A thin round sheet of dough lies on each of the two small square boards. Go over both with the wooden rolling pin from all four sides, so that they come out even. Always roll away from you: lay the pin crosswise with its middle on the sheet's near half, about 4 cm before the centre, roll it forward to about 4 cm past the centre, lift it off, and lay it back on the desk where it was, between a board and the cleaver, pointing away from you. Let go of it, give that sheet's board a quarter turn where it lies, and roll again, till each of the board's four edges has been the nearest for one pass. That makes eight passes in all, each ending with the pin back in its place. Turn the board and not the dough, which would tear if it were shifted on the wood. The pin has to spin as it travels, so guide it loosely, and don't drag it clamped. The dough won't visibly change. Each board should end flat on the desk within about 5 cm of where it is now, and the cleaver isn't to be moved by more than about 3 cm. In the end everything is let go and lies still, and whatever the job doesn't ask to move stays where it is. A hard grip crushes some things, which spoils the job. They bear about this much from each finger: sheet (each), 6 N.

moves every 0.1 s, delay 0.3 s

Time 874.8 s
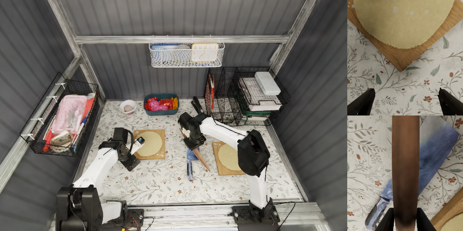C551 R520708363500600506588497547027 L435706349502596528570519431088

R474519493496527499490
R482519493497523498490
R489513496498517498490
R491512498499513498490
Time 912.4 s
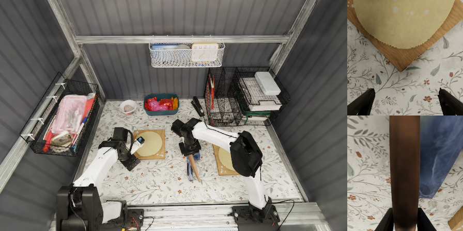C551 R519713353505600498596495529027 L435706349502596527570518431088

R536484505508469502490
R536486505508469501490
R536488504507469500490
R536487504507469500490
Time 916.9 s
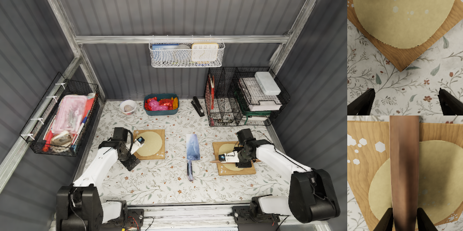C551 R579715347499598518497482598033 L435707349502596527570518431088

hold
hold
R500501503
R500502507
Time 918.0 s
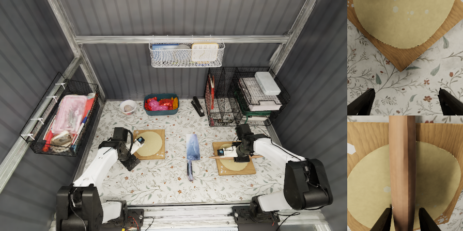C551 R579715354499598519498481598035 L435707349502596527570518431088

R500504514
R500503513
R500503512
R500504512
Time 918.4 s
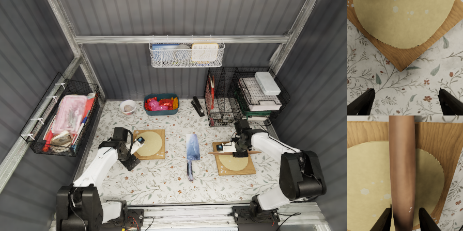C551 R579715360499598519499481598035 L435707349502596527570518431088

R500504510
R500504508
R500504507
R500504508
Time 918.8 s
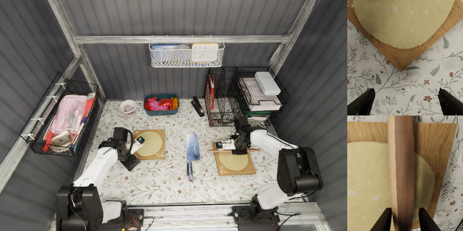C551 R579714364499598519498481598035 L435707349502596527570518431088

R501505506
R501505504
R501505502
R500505501
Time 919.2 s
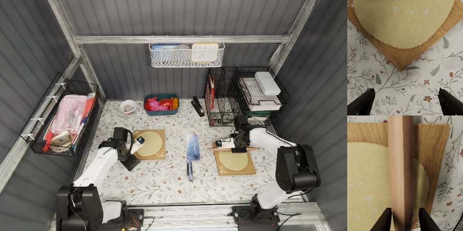C551 R579714366499598519498481598035 L435707349502596527570518431088

R500505501
R500505501
R500504501
R500502500
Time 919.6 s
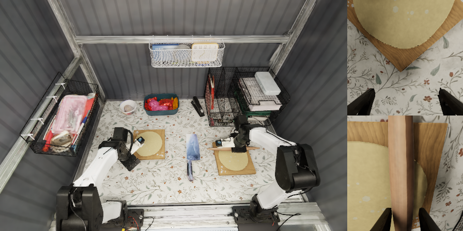C551 R579714366499598519498481598035 L435707349502596527570518431088

hold
hold
hold
hold
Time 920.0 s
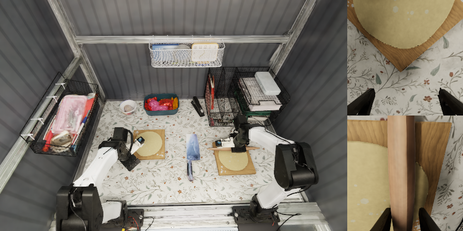C551 R579715367499598518498482598035 L435707349502596527570518431088

hold
R500500500500500500484
R500500500500500500484
R500500501500500500492
R501500501500500500492
R500500501500500500492
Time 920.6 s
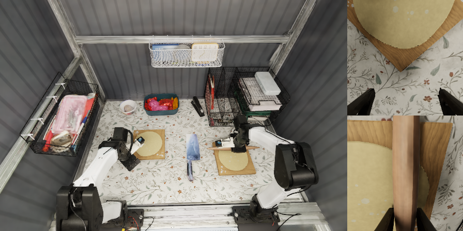C551 R579715367499598517497483598027 L435707349502596527570518431088

R500497501
R500493500
R496485500500502500490
R491479498500505500490
R480478495499512501490
R470479492498519501490
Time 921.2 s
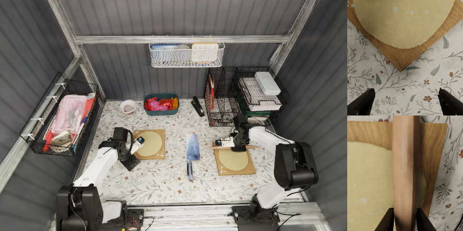C551 R579715368499598518498482598027 L435707349502596527570518431088

R463485490497525501490
R462491489496529501490
R465498489495532501490
R466502489494533500490
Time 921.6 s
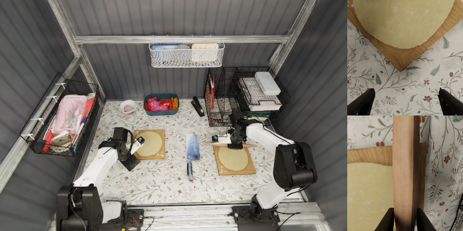C551 R572709368498598518506482598027 L435707349502596527570518431088

R466502490495534500490
R465500491496534500490
R465499491497534500490
R466500491497534500490
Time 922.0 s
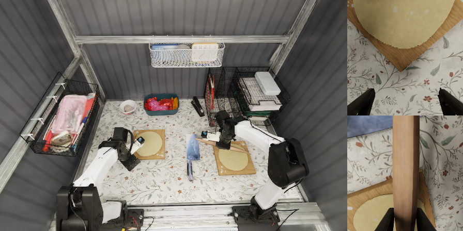C551 R558708367499599514531487594027 L435707349502596527570518431088

R466500491497534499490
R466500491497533499490
R466500491497533499490
R466500491497533499490
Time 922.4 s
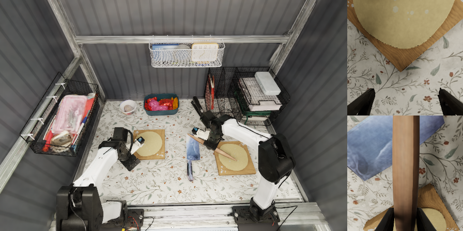C551 R544708365499599511556491582027 L435707349502596527570518431088

R466500491496533499490
R465501490496533500490
R465501489496532500490
R465501488496532500490
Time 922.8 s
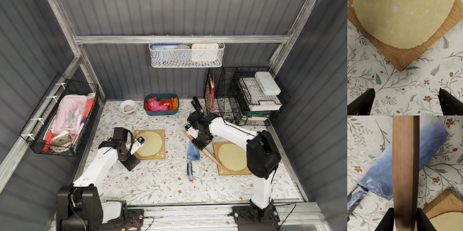C551 R530708364500600508577495564027 L435707349502596527570518431088

R464505488495532500490
R464509488495532499490
R469516488495530499490
R475519488495526498490
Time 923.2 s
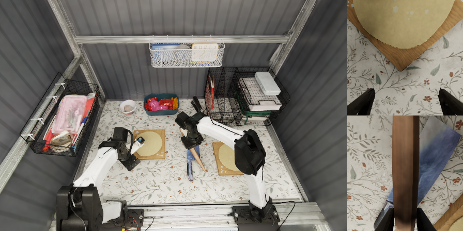C551 R517708363500600506592498540027 L435707349502596527570518431088

R482518488496522498490
R488512492498516498490
R492511493499512498490
R493511495500509498490
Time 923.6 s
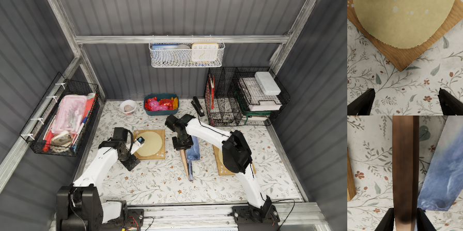C551 R505713361499600501599501516027 L435707349502596527570518431088

R494512496500507498490
R494513497500505499490
R494511497500504499490
R494508497501503499490
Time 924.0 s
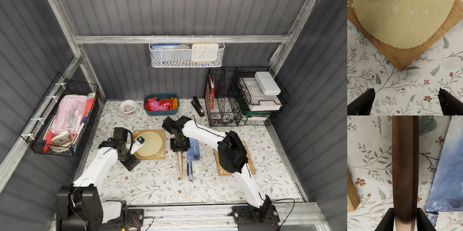C551 R503716360499600499600501504027 L435707349502596527570518431088

R496510497
R497511497
R499511497
R500510496
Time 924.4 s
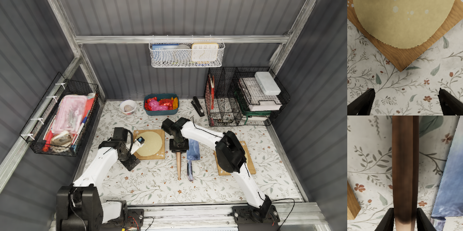C551 R501719360499600499600501500027 L435707349502596527570518431088

R502509494500501497490
R503510493499501496490
R504510493499501496490
R504509493499501496490
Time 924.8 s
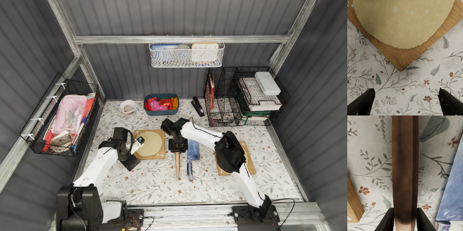C551 R500719361497600500600503500027 L435707349502596527570518431088

R504508493499500496490
R503505496
R503502499
R504500501
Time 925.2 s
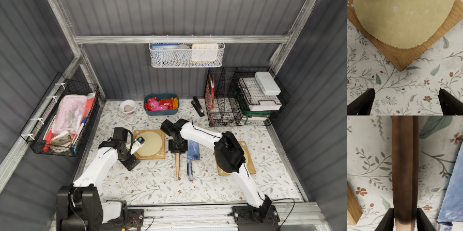C551 R500721360498600499600502499027 L435707349502596527570518431088

R504500501
R504500501
R504500501501500499518
R503500501501500499518
R502500501500500499513
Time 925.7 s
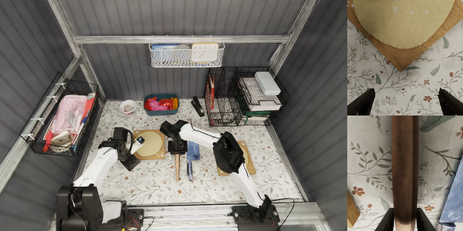C551 R500722359499600499600501500027 L435707349502596527570518431088

R498496502
R497496502
R497496502
R496491502
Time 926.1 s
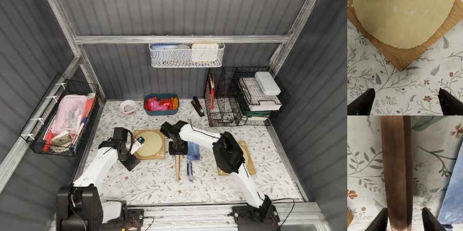C551 R502723359502600499600498500044 L435707349502596527570518431088

R496486501
R499474500500501502500 L503500500
R502465498 L505500500
R514461495500504502500 L519500504500501497500
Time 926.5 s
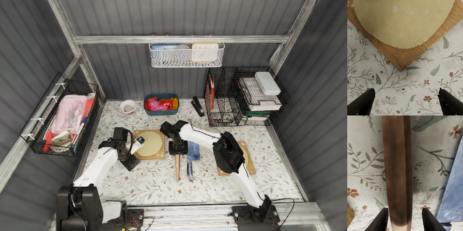C551 R501721359502600500600498500044 L435707349502596527570518431088

R523457492501508504500 L533500507499501495500
R524462491502508504500 L533500507499501494500
R527469492502510505500 L536498511500499493500
R527480494503511506500 L540495514501498492500
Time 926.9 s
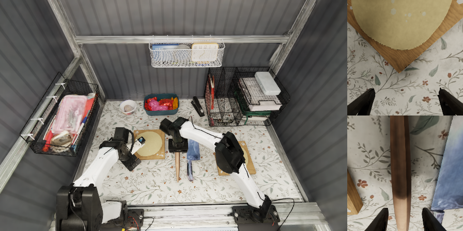C551 R502715359502600500600498499044 L437707348503596527569518430088

R531490492502512506500 L547494517501499491500
R520491497503509506500 L538495515501499491500
R516489500504509508505 L537495515501498491500
R516490499505510509505 L540495514500498491500
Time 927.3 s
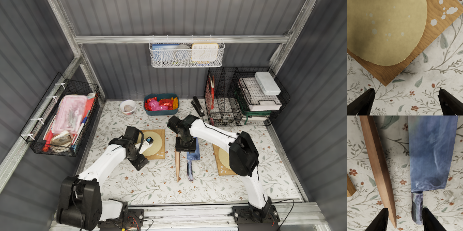C551 R512708355501600500599499490044 L448708349507597524567513427088

R525493495504511508500 L549495516500500490500
R518491497504509508500 L540495514500500491500
R516490499505509509508 L539495513500499491500
R517492498505510509508 L542495513500499490500
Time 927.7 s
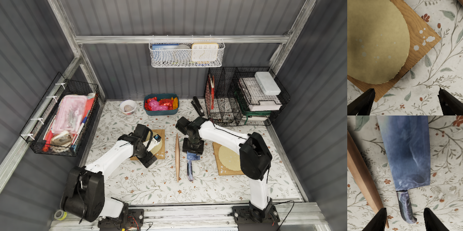C551 R520707353499600502598501480048 L459708352513597522567508426088

R525494495504511508505 L550495515500500489500
R518493498503509507500 L541495512500500491500
R516493498504509508508 L541495513500500491500
R518495497504509508508 L543495513500500490500
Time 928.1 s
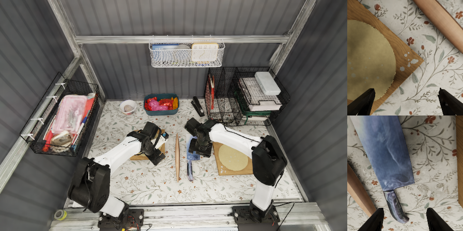C551 R529707351496600505596505471056 L470708355519596521566503425088

R525496493504511508500 L551496515499501489500
R519494496504509507500 L542496511499501491500
R517494497504508508508 L542495511499501491500
R519496496504508508508 L544495511499501490500
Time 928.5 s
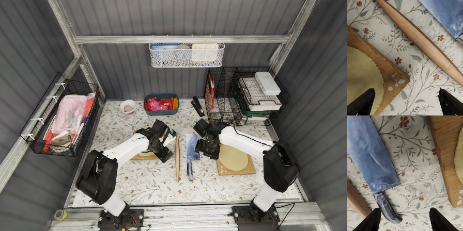C551 R537706350494600508592509462064 L481708358526595520565498424088

R526498494503510508500 L551496513499501489500
R518496495503508507500 L543497509499501491500
R517495496504508507508 L543497509499501491500
R518497496504508507508 L545495510499501490500
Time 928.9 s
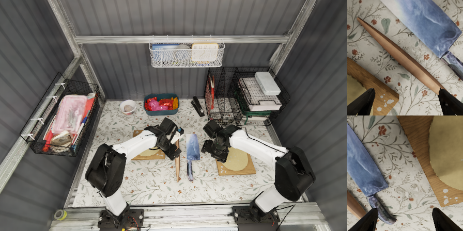C551 R545706348491599511588513453071 L493708361532593518563493423088

R526498493504510507505 L553496513499502489500
R519497496504508506500 L543497509499501491500
R518497495504507506508 L543497508499501491500
R519498495504508507508 L545496508498501491500
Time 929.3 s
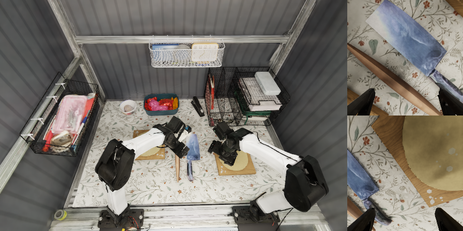C551 R553705346489598514582517445079 L504708363538591516561488422088

R526499493503510507505 L553496511498502489500
R518498495503506506500 L544497508498502491500
R517498495504505506500 L542498506498502491500
R519500493503505506500 L544498507498502491500
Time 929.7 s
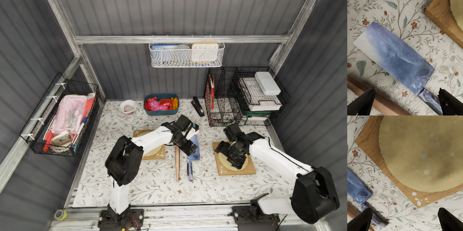C551 R561705344488598517575520437087 L516708366544589514559483421088

R526501491504507506500 L552497509498503490500
R518499494504504505500 L543499505498503491500
R517501493504503505500 L543500504498503491500
R518503493503504505500 L544499505497502491500
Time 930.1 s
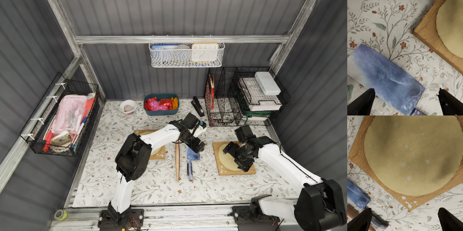C551 R570704342487597520566524429087 L528708369550586513557478421088

R525505491503506506500 L553499509498502490500
R517503494504503505500 L543500504497502492500
R514505494504502505500 L539503500496503493500
R512507495504501505500 L536503500496503493500
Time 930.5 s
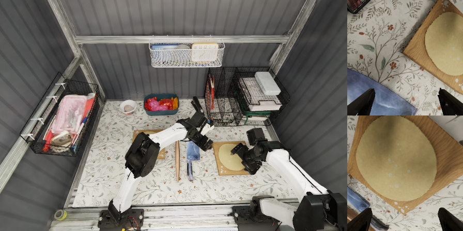C551 R578705340486596524558527423087 L540708372556582511553474420088

R513509495504502505500 L536503502497503493500
R512507498505502504500 L533505499497503494500
R508505501506500504500 L528506497496502495500
R505503503506499503500 L522505496497502496500
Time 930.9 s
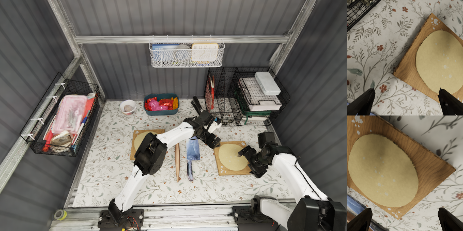C551 R585707338486596525551529419087 L551708375562578509550470419088

R503503503506498503500 L519504496497502497500
R502502503506498502500 L517504497497502497500
R502503502506499502500 L518504497497502497500
R503502503506499502500 L517505496497502497500
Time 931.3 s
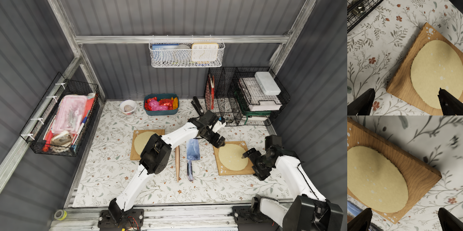C551 R590709336485595526546530417087 L557709375565576508548467419088

R503502503505499502500 L517506495497502497500
R503502503505499502500 L517506494497502497500
R500502503505498502500 L515505494498502498500
R498502503505498502500 L512505494498502498500
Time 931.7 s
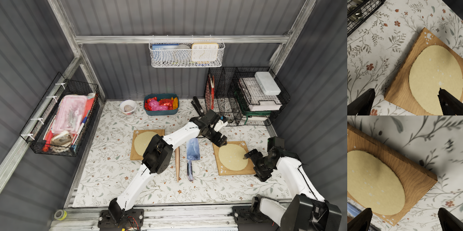C551 R592710336485595527544531416087 L560709377566575507547466419088

R497501503504498502500 L509505494498502499500
R497501504504498502500 L508505495
R497500504504498502500 L508505495
R497500504504498502500 L508505495
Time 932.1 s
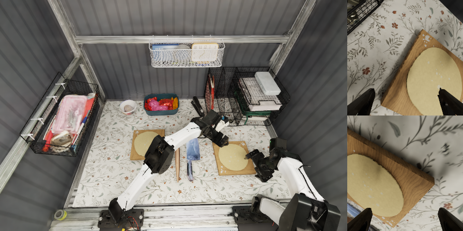C551 R593710336485595528544532416087 L562709376567574506546465419088

R497500503504498501500 L507505495
R498500502503499501500 L505503496
R499499502 L503499499
R500499502 L501497501
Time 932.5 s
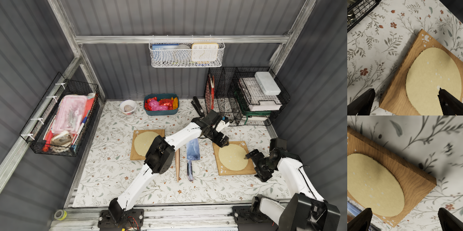C551 R592710336483594529544534417087 L563710376567574505546464419088

L500497502
hold
hold
hold
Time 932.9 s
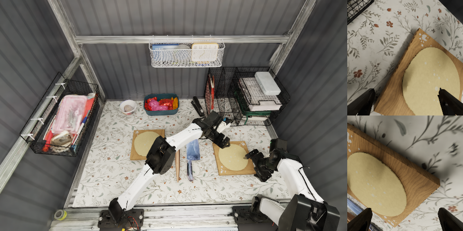C551 R592710337482593532544536418087 L564711375568573504545463419088

R500504500 L500505500
R500508500 L501509500501499500500
R500511500 L501513500
R500513501 L501516499
R501513502 L502515499502499499500
R501513503 L504514500503499499500
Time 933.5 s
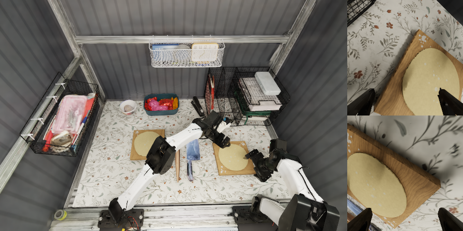C551 R592711337483593532544536418087 L565711375568573504545463419088

R501513503 L504513500503499499500
R501513504 L505509501504499498500
R500510503 L504508502504499499500
R501505506 L502507497502499501500
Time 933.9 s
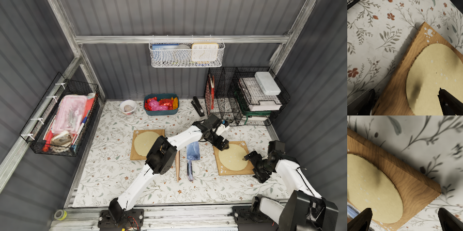C551 R592715337482593531544536418087 L564716374568574504545462419088

R501501509502500499500 L502502494500500501500
R501499512 L502503490499500502500
R501498514 L501504488497501503500
R501497515502500499500 L500504485496502503500
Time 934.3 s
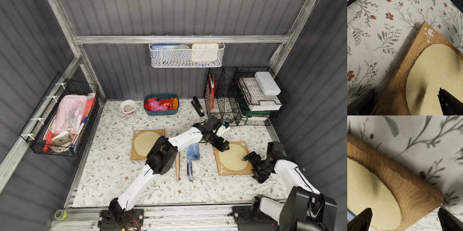C551 R592718337482593532544536418087 L565718374569573504544463419088

R502494516503501499500 L500504483495502503500
R504492518504500498500 L499505480495501505500
R506491519505499498500 L498506476494500507500
R508490521506498498500 L497507473493499509500
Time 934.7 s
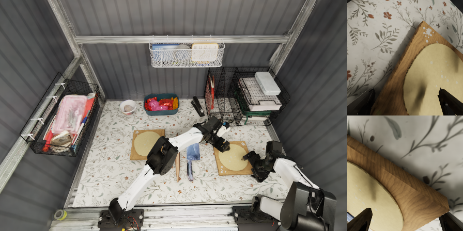C551 R592719339482593531544536418087 L566718373568573504545463419088

R509489524507497497500 L496507469492499511500
R509488526508496497500 L495507466491499511500
R509488528509495497500 L495508463490500511500
R509487528510495498500 L495508463490500510500
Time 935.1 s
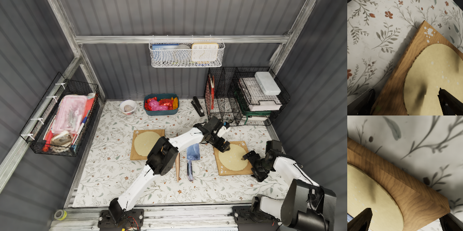C551 R592719339482594530544535417087 L566718373567574505547464419088

R510487528510495498500 L494507462489500511500
R509487528510495498500 L493507461489499510500
R508487528510495498500 L493506460488499510500
R507487528510494498500 L493506460488499509500
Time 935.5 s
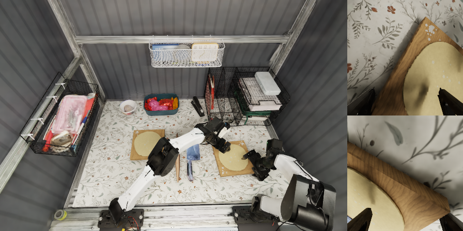C551 R594719340481594528546534418088 L565718372563578507552466422088

R507487528510494499500 L493506459488500509500
R507488528510494499500 L493505459488500509500
R506488527510494499500 L493505458488500509500
R505488527510494499500 L494504459488500508500
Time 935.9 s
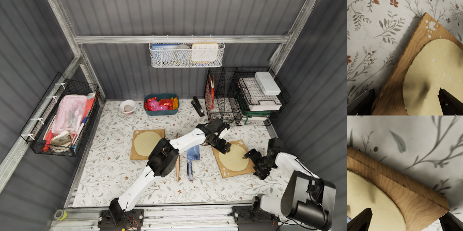C551 R595719341481594528549533419088 L564718370559580508556466425088

R504488527510494500500 L494504459488500508500
R504489527509495500500 L495503459488500507500
R504489527509495500500 L496502458488500507500
R503489526509495501500 L496501459488500506500
